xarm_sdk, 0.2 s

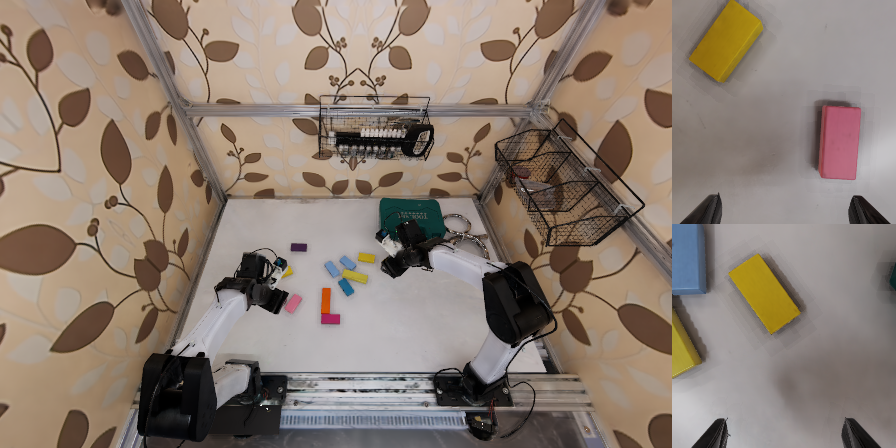R 373 -117 66, 37 29 -88, 68 -73 4, 63. L 247 265 75, 36 -15 -92, -45 -89 -3, 72. Camera -127 59 889, 63 1 -77, 1 -100 -1
right.set_servo_cartesian([373.2, -117.0, 66.4, 177.2, -28.0, 44.0])
right.set_gripper_position(575)
left.set_servo_cartesian([247.0, 264.8, 74.9, -178.2, -22.8, -27.6])
left.set_gripper_position(662)

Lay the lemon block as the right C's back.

right.set_servo_cartesian([353.8, -84.5, 52.5, 179.1, -15.8, 54.3])
right.set_gripper_position(524)
left.set_servo_cartesian([250.0, 254.7, 75.4, -180.0, -24.1, -29.1])
left.set_gripper_position(664)
